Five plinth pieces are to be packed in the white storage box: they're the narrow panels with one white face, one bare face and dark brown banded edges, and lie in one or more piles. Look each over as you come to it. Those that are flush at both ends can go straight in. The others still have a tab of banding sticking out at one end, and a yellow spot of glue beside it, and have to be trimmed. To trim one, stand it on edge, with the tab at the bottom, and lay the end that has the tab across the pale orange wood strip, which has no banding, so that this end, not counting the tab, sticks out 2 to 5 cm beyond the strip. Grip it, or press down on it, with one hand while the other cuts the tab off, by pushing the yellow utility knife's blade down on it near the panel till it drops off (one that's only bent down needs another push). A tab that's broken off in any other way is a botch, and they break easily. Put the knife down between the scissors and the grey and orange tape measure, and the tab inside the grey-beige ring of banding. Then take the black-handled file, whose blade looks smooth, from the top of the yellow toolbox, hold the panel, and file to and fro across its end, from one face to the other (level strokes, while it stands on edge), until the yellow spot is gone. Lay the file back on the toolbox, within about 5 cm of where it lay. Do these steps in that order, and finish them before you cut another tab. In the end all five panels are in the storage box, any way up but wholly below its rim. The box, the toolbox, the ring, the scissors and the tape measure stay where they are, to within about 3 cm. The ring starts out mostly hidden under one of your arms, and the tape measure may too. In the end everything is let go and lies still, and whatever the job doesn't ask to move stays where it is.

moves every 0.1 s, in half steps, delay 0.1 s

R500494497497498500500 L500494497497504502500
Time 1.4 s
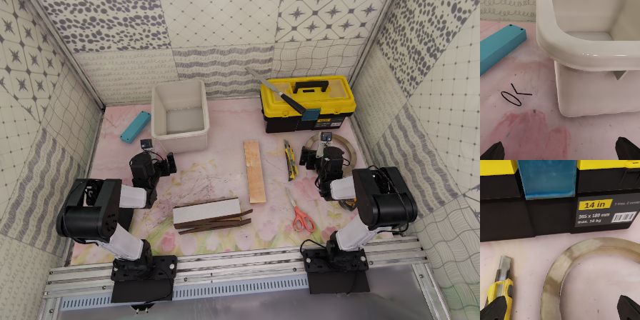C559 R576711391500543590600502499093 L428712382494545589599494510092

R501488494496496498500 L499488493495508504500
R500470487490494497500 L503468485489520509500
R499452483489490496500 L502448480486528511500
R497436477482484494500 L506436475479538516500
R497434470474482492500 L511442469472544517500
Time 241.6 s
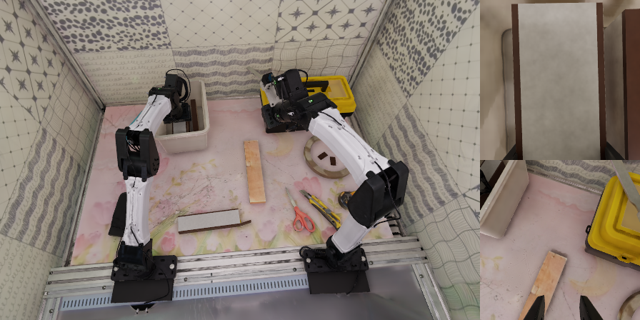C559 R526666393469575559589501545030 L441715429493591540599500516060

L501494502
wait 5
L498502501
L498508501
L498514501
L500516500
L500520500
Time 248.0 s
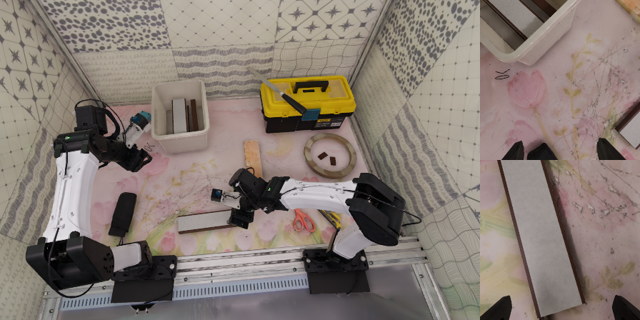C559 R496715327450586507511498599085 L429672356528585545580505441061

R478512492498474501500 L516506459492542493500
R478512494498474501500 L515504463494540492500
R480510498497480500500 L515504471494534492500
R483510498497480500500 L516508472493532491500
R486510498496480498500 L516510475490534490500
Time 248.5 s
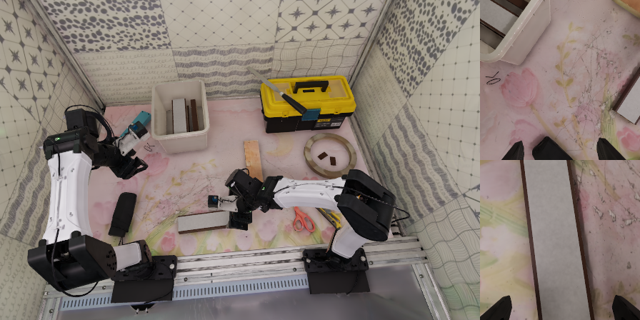C559 R493717325450586500497498600085 L429672351534585539568507427061

R490514497496480498500 L513508475490534490500
R493514498495482496500 L514508479491530489500
R496514495495486496500 L516508478491526489500
R499510496495490496500 L516508482491520489500
R500508497495494496500 L517508486491514489500
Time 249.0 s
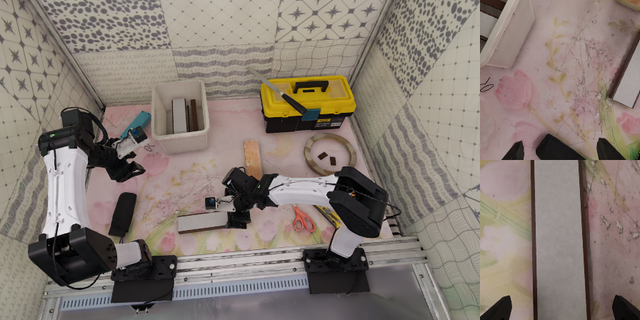C559 R492718325450586496489498599085 L428672348538586534557507418061

R500508497495496496500 L517508489490508487500
R502508499495496496500 L517508492492506486500
R502508499495498496500 L515508493492506486500
R503506498 L515508493492506486500
L514508495491504489500
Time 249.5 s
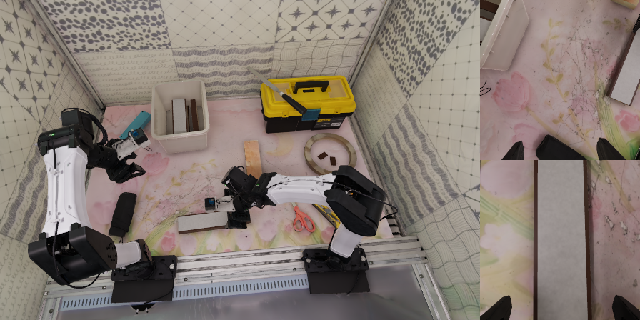C559 R492719325451587494487500599085 L429672348541586531555505416061

L509504495494502492500
L505500496
hold
hold
hold
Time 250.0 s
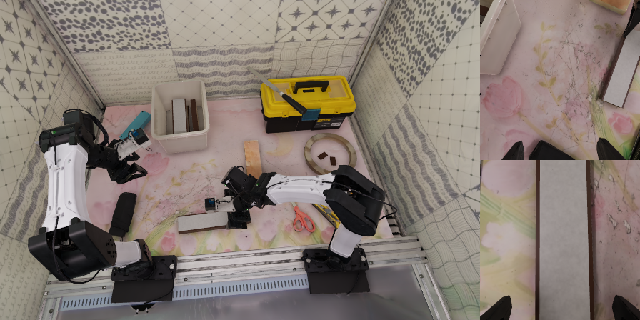C559 R492719325452587493487501599085 L430672347544585529554501416061

hold
R496508501
R493514501
R488526501
R483530501
R484524502
R486522501
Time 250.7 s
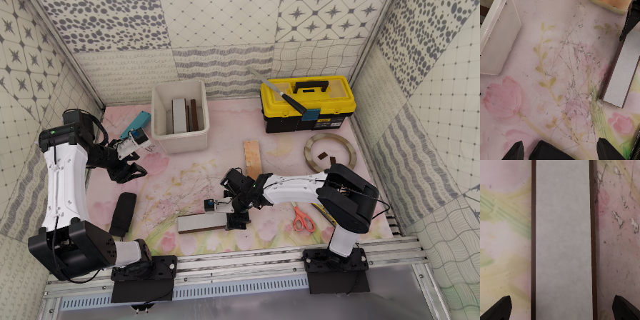C559 R491724325453588492487502599085 L430672347544585529554501416061

R486520498
R486522495
R491520495
R492518493
R491518495
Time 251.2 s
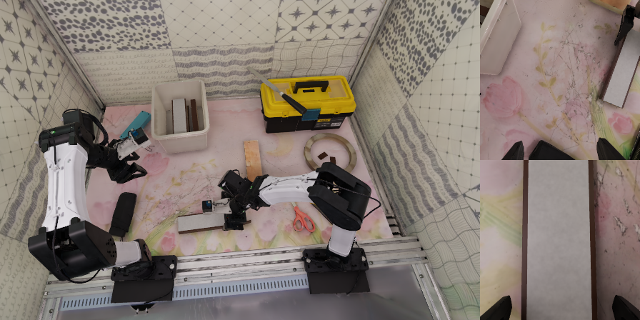C559 R489726326452587493487501599085 L430672347544585529554501416061

R491520495
R492520493
R494516495
R494510495
R496508495
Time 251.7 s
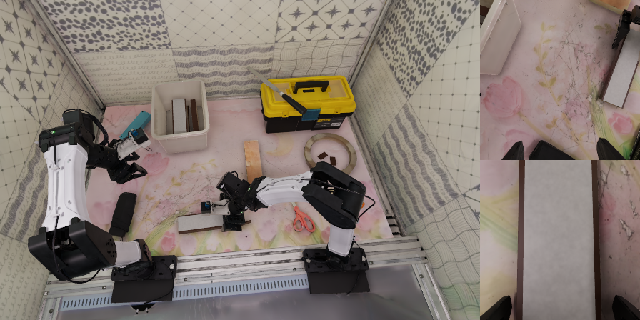C559 R487729325452587492486501599085 L430672347544585529554501416061

R499506496
R499506496
R499506496
R501506494
R502508496
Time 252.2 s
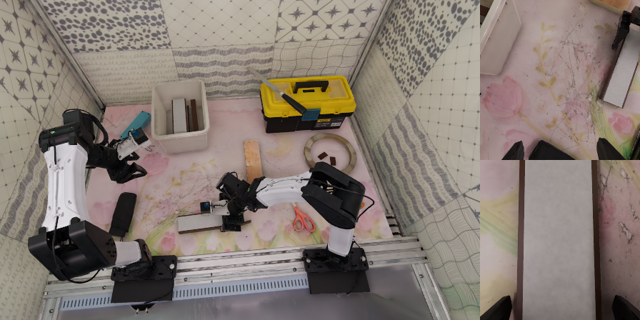C559 R487729325451587493486501599085 L430672347544585529554501416061

R506508498
R504506499
hold
hold
hold
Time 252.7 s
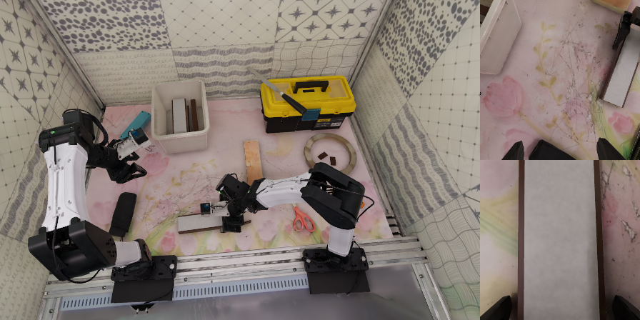C559 R487729325451587494487500599085 L430672347544585529554501416061

R502502499500498500460
R502502499500498500460
R502500499500498500460
R502500499500498500460
R502500499500498500460
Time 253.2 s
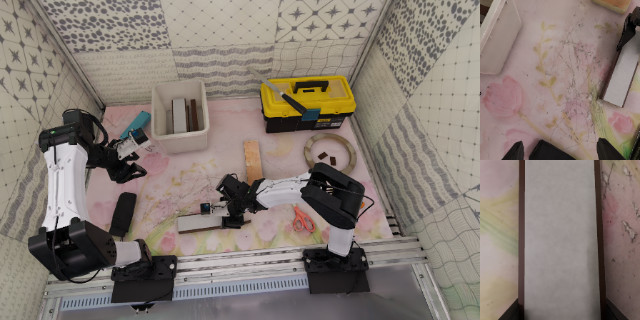C559 R487729325451587494487500599060 L430672347544585529554501416061

R502500499500498500460
R502492499 L517506499496502498500
R502484499 L533510500492504496500
R502470499 L559520497487506493500
R503456500 L577530498481506492500
R503444500 L582536497478504492500
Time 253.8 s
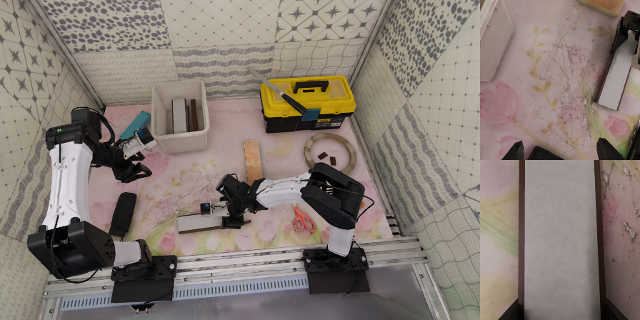C559 R487729325452587493487501599060 L437674347547585523550496413061

R510432503504498502490 L584538500474504490500
R512424509506498505490 L582536502474502490500
R511416514510498510490 L588536502471504489500
R499424516510500513490 L564526501478500492500
R512430521515500513490 L567520498476502488500
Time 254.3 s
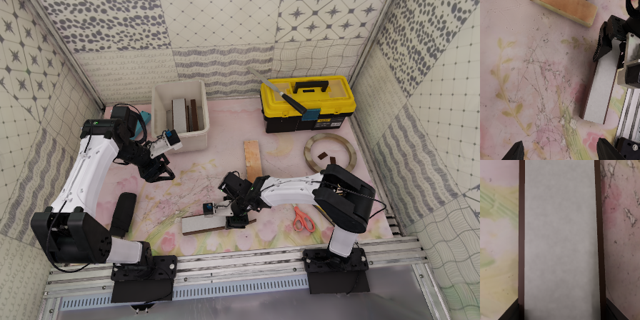C559 R492723323455589493486501599060 L454680347551586505542480412061

R527436528521500514490 L576514497475504487500
R539436530524498514490 L592512494472508484500
R546438533529498515490 L599510494471508482500
R544442534532496515490 L599508494470508481500
R543446532534496514490 L595506495470508481500
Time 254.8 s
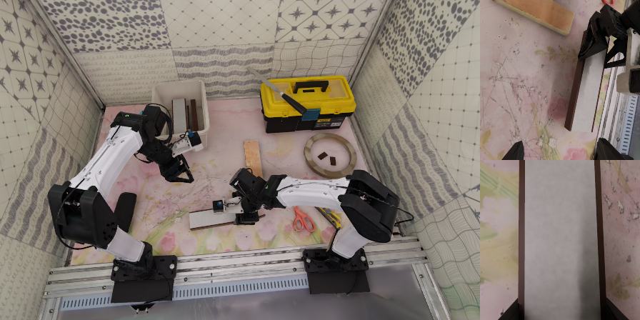C559 R502717326453588502485489598060 L468684346555583487536463415061

R537448535535496516490 L596510493470508481500
R534446537539496518490 L597512491468508479500
R524450534536496517490 L585508492472506481500
R521448537540496519490 L585508489470506478500
R517446538542496521490 L581508487470506478500
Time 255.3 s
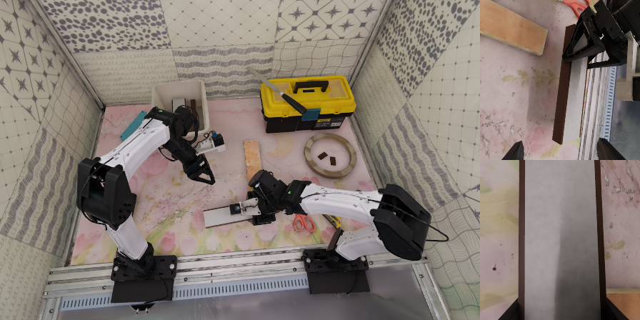C559 R512715328452586515482473595060 L484688345559574469527445421061

R510448535539498520490 L567506486475506481500
R507446538540498522490 L558506483478506482500
R502446539542498521490 L550502483482504484500
R501448537539500520490 L545500486486504485500
R500446536540500522490 L539504485489502489500
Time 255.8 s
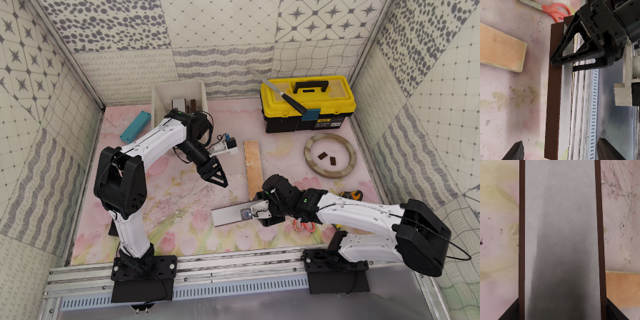C559 R519713330449581528479457588060 L494692343563565457519434428061

R495444536540500522490 L535506486491502492500
R494444535538500523490 L530506487492502493500
R489444534532500521490 L523508487492502493500
R486444534530502522490 L521510484492500493500
R487444533532502521490 L521510484494500495500
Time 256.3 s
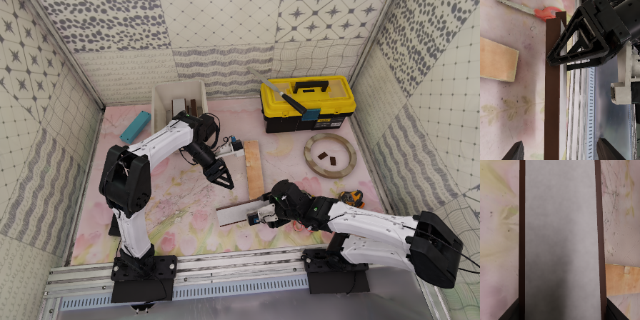C559 R522712331446576537478445581060 L497692343563563456517433428061

R489446531533502523490 L521512478492500496500
R487446528529502521490 L518508481492500496500
R484444528527502522490 L514508482492500496500
R481442528526502523490 L512506483494500495500
R481444528523502523490 L512506483494500495500
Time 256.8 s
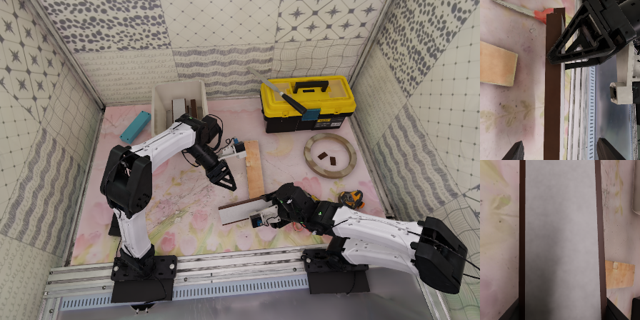C559 R524712332445571543478437575060 L499694342564563456517432428061

R480446526519502521490 L511502484494500495500
R478444524516502521490 L509500485494500495500
R477446523516504521490 L508500484495500496500
R479446522515504519490 L508500484495500496500
R480452520512504519490 L505498486495502496500
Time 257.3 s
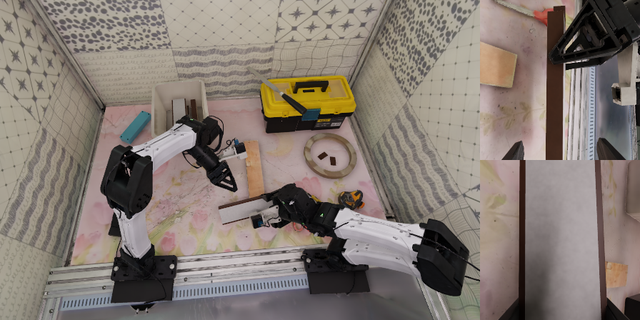C559 R523710333443568546480434572060 L500695340564562455517431430061

R485462517509502515490 L505492494
R487472513506502511490 L500492497
R491480507503502508490 L499496498
R494488505 L499496498
R497492502
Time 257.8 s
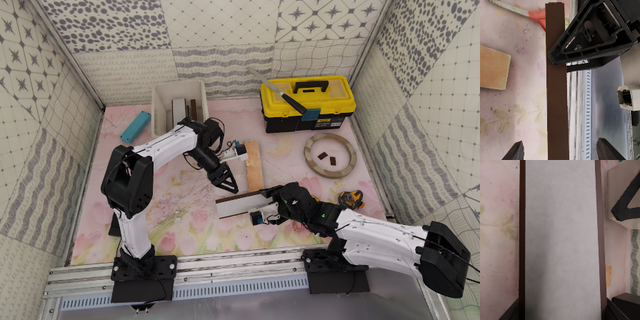C559 R521706335439562549484430569060 L501695340565560454516430431061

R497494502
hold
hold
hold
hold
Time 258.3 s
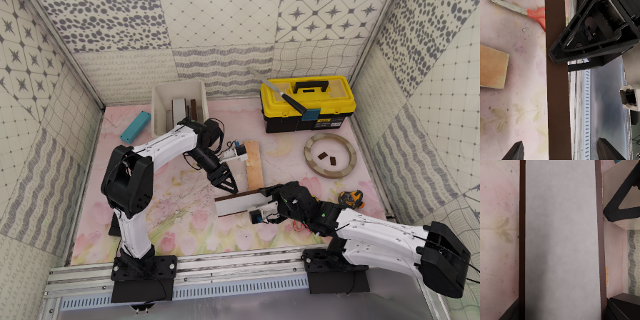C559 R521705336438561550486429569060 L500695339564560453516430431061

R502504499
hold
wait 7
L505506496
L511512491
L522524483
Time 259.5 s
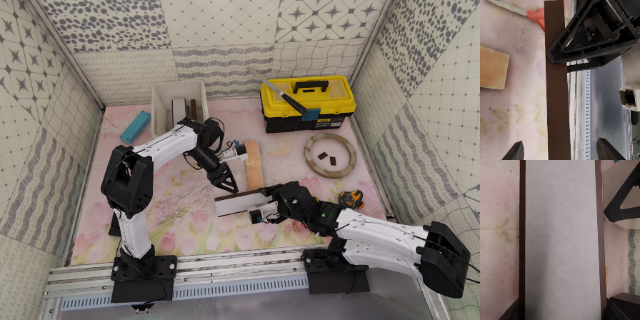C559 R521705336439561550486430569060 L501695339565560453515430430061

L527534476
L522530480
L520526487
L519522492
L519522488
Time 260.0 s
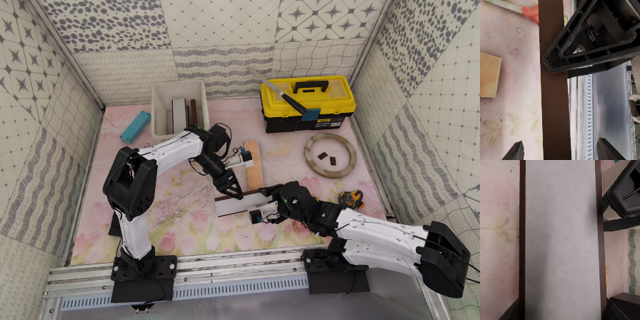C559 R521705336439561550486430570060 L505699336564561453515430430061

L514518489
L511516491
L509514493
L511516491
L511516489
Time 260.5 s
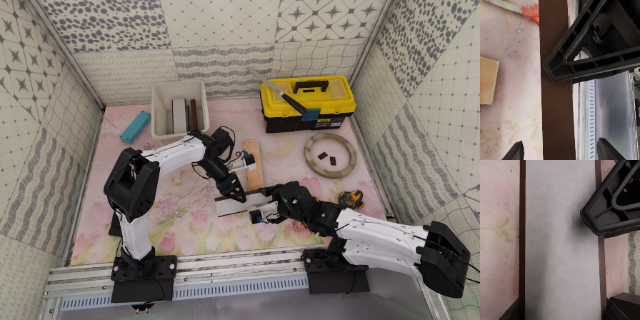C559 R521705336439561550486430570060 L507701334564561453515430430061

L510516490
L510514490
L507510492
L504508495
L502506496
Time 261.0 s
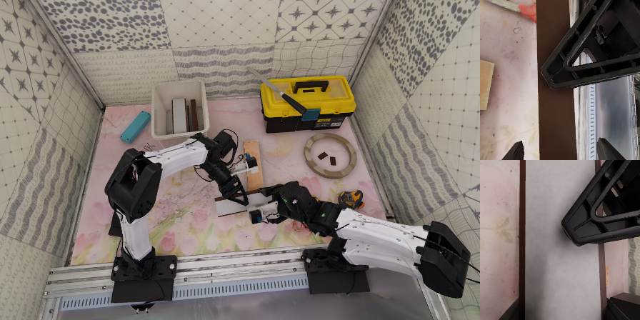C559 R521705336439561550486430570060 L509703333564561453515430430061

L499506496
L499506496
L499506496
L499506496
hold
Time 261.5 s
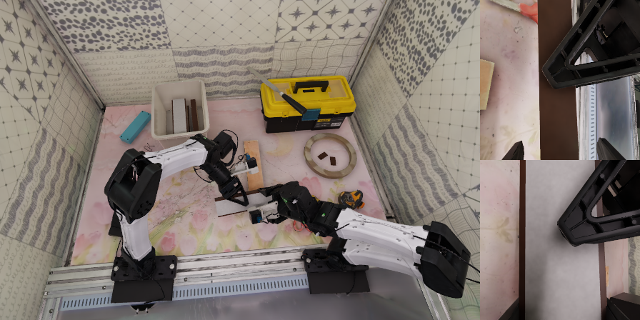C559 R521705336439561550486430570060 L509703332564561453516430431061

hold
hold
hold
hold
hold
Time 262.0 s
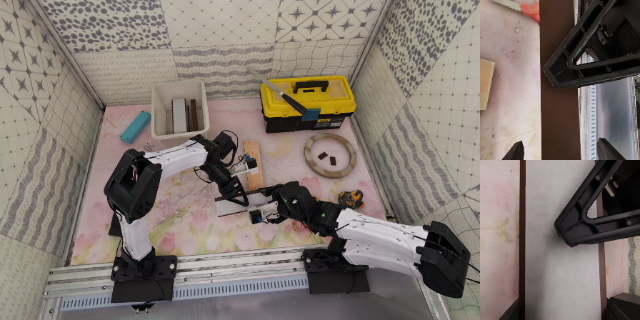C559 R521705336439561550486430570060 L509704332564561454516430430061

L500500500498500501460
L500498500498500501460
L500498500498500501460
L500498500499500498478
L503498500499500498479
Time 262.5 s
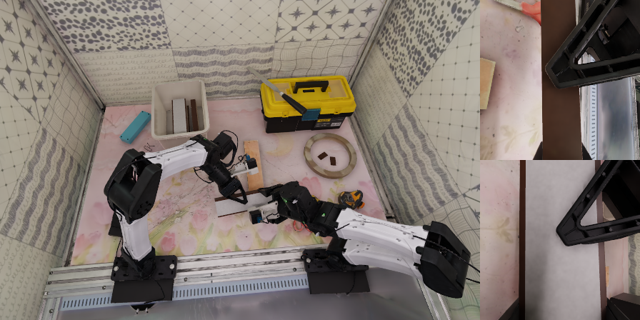C559 R521705336439561549486430570060 L509704332564561454516430430022

L503498500499500498479
L503498500499500498479
R500500500500500500529
R502502499499500498529
R502500499499500498525
R502504499
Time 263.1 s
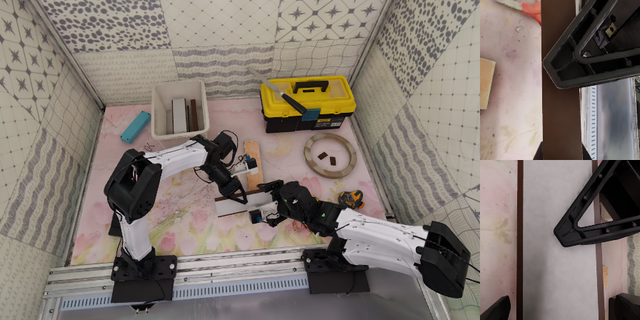C559 R521705336438561550486429569087 L509704332564561454517430430022

R503504498
R503504498
R510496490
R516486482
R538468480496502501500
R555454480491506502500
R548468483492506499500
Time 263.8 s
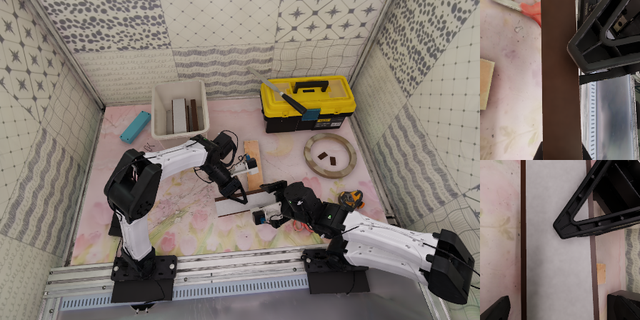C559 R525699334437559551489428569087 L509704332564561453516430431022

R557480491484508499500
R568494496476510498500
R576492499474514500500
R573490499474512505500 L499500506
R569498497473508508500 L501502507503500500490
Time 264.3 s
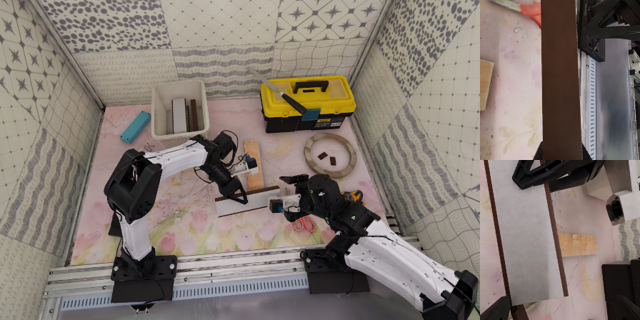C559 R539692338443559557504433574087 L509703332565560453516430431022

R564510498473506508500 L499502508
R553520499475502510500 L494506522508500501490
R542524502477500513500 L492510542511500501490
R540530512478500514500 L491514553517500502490
R540536512479502516500 L484520574524498504490
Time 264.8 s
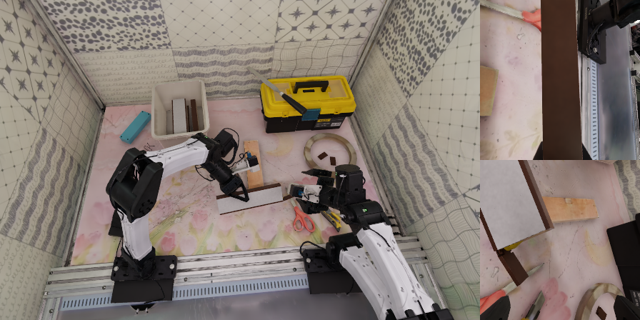C559 R556697344451566557522446581087 L510703337566561455515431429022

R534538511484502518500 L477524584531498507490
R529536508485502519500 L476526590533498507490
R525544496485506519464 L475530595537498509490
R526548488483512521464 L474532597540498509490
R516542482486510518481 L478528583537500509490
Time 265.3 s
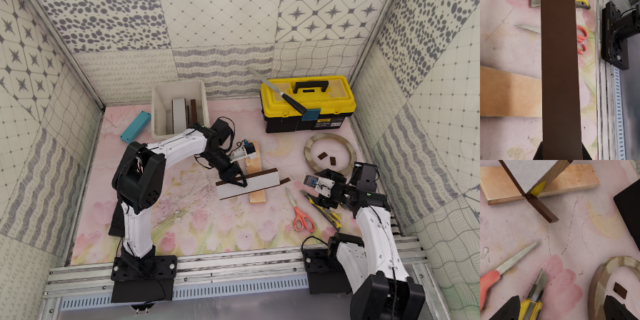C559 R567705347453569555538459583052 L508705351567567466517443420022

R516544478485514519500 L478526586542498508490
R513548475482518522500 L479522587547498509490
R507538477485514519500 L483520572539498508490
R503536478483516521500 L485520575543496507490
R502532480483518521500 L485520572545496508490
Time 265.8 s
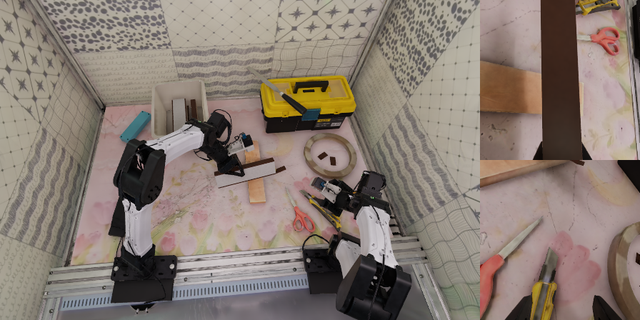C559 R573712344456571555552470580052 L507708362566572480518458411022

R501532482483518521500 L486518567542496508490
R500528480482520522500 L484520561542496508490
R496524482482520522500 L481520553539494508490
R496522482482520522500 L480518549539494508490
R495520484485514519500 L481508548536494507490
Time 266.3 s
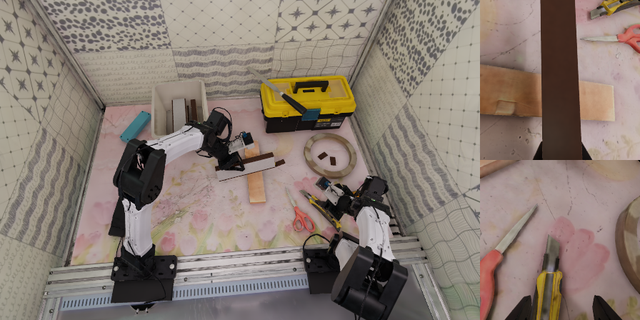C559 R575717342458572555565482574052 L506712369565576492519473405022

R495520484485514519500 L485496549539494505490
R495520484485516519500 L487490551541494504490
R494520482483518521500 L485488549544494504490
R491516485485512517500 L486482544538494503490
R492514486487510515500 L489476544537494502490
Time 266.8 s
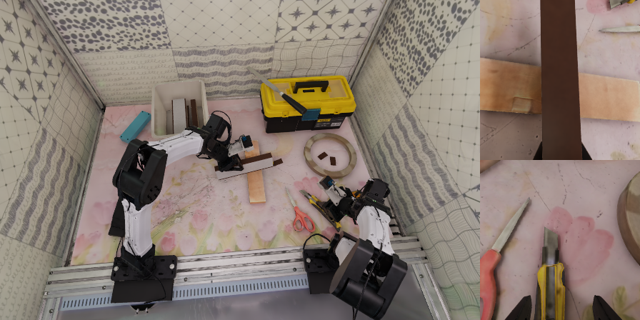C559 R577719342459573555574491567052 L505715372563577501520484403022

R492514486488510514500 L490472543537494502490
R492512486491508512500 L490474539532494503490
R489510486493504511500 L489474534527494502490
R487510487493502508500 L489474531524494502490
R487508487493500508500 L489474529524494502490
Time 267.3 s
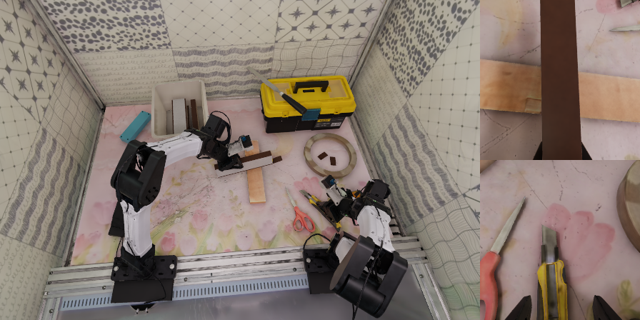C559 R577720341459574554577496564052 L505715374563577506521490403022

R487508487493500508500 L490476526522494503490
R490508487495498506500 L488476527522494503490
R490506490496498505500 L491476525518496501490
R491502492 L495484519513498500490
R494500495 L496496511506498501490
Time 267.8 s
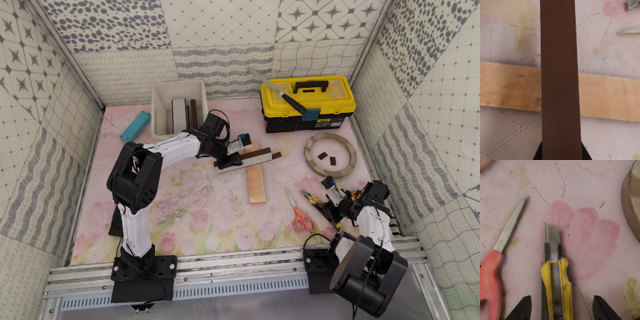C559 R577722340459574553577498563052 L505711376563576514522499402022

R494498499 L495504504
R497498500 L496506501
L497504500
hold
hold
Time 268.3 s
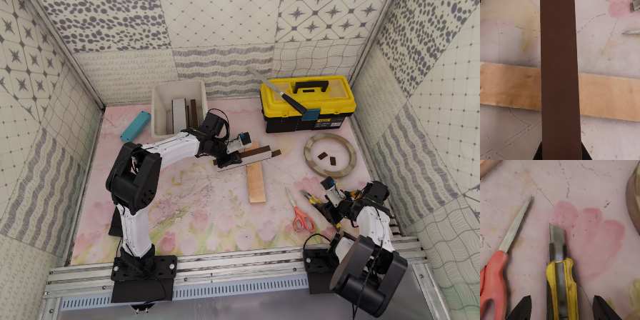C559 R576721340457574552577500564052 L504712377563577515523501403022

L500504497
L500504497
hold
hold
L500504497
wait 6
R500506500
R500512500
R500516500
R501514502
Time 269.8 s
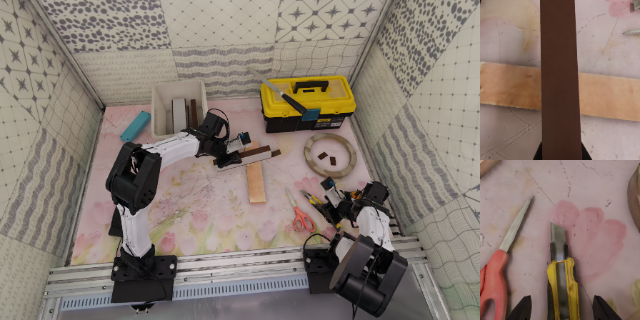C559 R576723339457574552577500564052 L504712377563577515523501403022

R501512504
R502512509
R501516507
R501518507
R500518510
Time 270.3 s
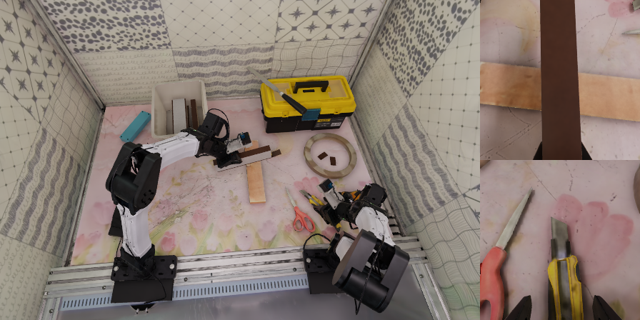C559 R576726339457574552577500564052 L504712377563576515523500403022

R500514510
R500514510
R502516509
R502518509
R502518509
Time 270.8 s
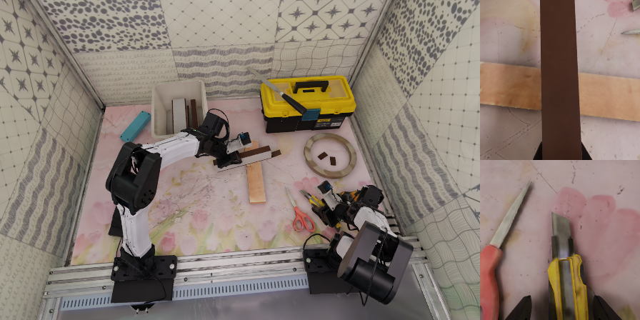C559 R575729339456574551577502564052 L504712377563576515522500403022

R503514510
R503514508
R505516504
R504522499
R500500500500500500500
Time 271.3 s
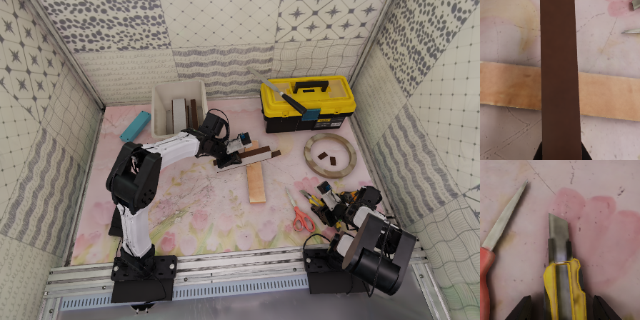C559 R575730341455571554576500565052 L504712377563577514522500403022

R500500500500500500500
R502504496
R503504498
R503504498
R503504498498502497460
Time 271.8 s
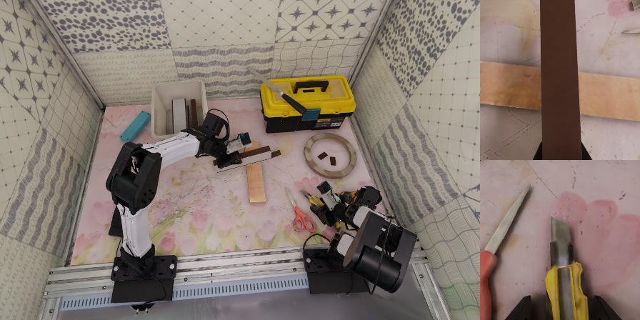C559 R574730341453570553576501565052 L504712377563577514522500403022

R503504498498502497460
R503504498498500497467
R503504498499500498468
R503504498499500498468
R502494499496502498490
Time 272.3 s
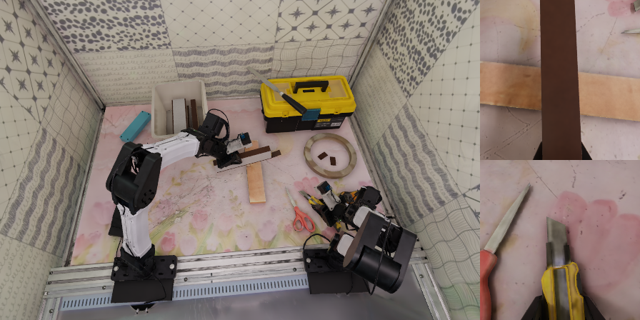C559 R574730341454571553576501565033 L504712377563577514522500403022

R502484499
R501460502497502492490 L501502502
R501438507498502491490
R492426522503500485490 L500504503
R484432528505500481490 L500504503
R475450532508500474490 L500504503
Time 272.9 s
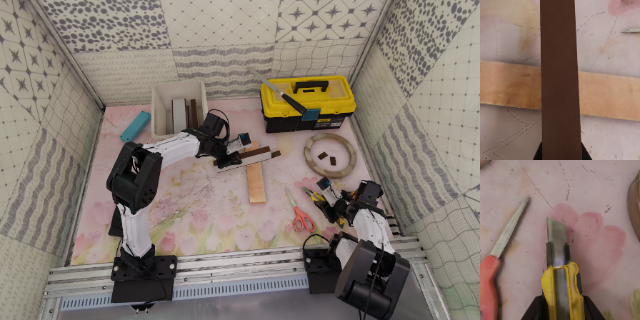C559 R573721342460574554574491567033 L504713377562577514523499403022

R479460542513504467490 L501504504
R485458555520506461490 L501506504
R491450570531510458490 L502508506
R494440583538510458490 L502508506
R493432592542510457490 L503508508
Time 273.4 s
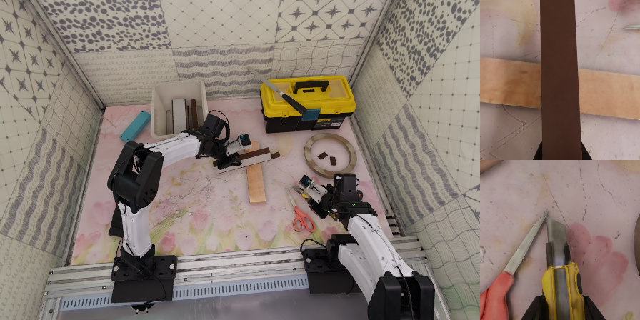C559 R566719345474580554562471573033 L504715376562578513523498403022

R494430593545510457490 L503506508506500498490
R490426594548508457490 L505506509506502498490
R489426590549508459490 L505506509506502498490
R486422587550506461490 L506506511506502498490
R484420584552504462490 L504506512506500498490
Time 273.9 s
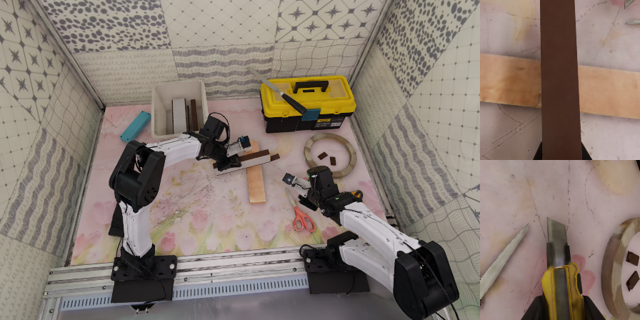C559 R563717353496578563546446571033 L504717376562578513523498403022

R483418579552500459490 L504504512508500497490
R483420572550498461490 L503504513508500497490
R482420568550498461490 L502504516506500498490
R479422564550498461490 L502502516506500498490
R480424562550498461490 L502502516506500498490
